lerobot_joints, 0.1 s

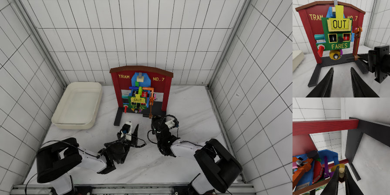R joints 38 87 32 33 26 104, 367 -117 129, 93 16 -33, -33 2 -94, 11. L joints -63 100 30 72 -44 2, 290 3 167, 95 -32 1, -32 -95 -1, 40. Camera -120 -62 880, 64 0 -76, 0 -100 0
{"right_j1.pos": 37.7, "right_j2.pos": 86.6, "right_j3.pos": 32.1, "right_j4.pos": 33.4, "right_j5.pos": 26.2, "right_j6.pos": 104.4, "right_grip.pos": 12, "left_j1.pos": -62.8, "left_j2.pos": 99.9, "left_j3.pos": 30.1, "left_j4.pos": 71.7, "left_j5.pos": -44.2, "left_j6.pos": 2.2, "left_grip.pos": 43}

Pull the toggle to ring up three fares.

{"right_j1.pos": 37.7, "right_j2.pos": 86.8, "right_j3.pos": 31.6, "right_j4.pos": 34.7, "right_j5.pos": 26.7, "right_j6.pos": 104.8, "right_grip.pos": 0, "left_j1.pos": -62.8, "left_j2.pos": 99.9, "left_j3.pos": 30.1, "left_j4.pos": 71.7, "left_j5.pos": -44.2, "left_j6.pos": 2.2, "left_grip.pos": 44}
